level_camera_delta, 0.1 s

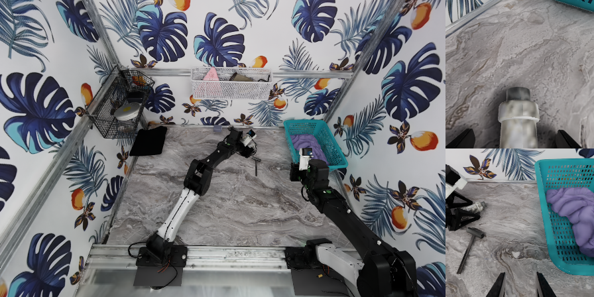R 337 699 468, -2 48 88, 100 2 2, 27. L 171 866 705, 69 57 45, 55 -1 -84, 71. Camera 881, 1 78 63, 100 -1 0

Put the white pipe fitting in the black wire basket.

R511494492497491497501 L500500500500500500499
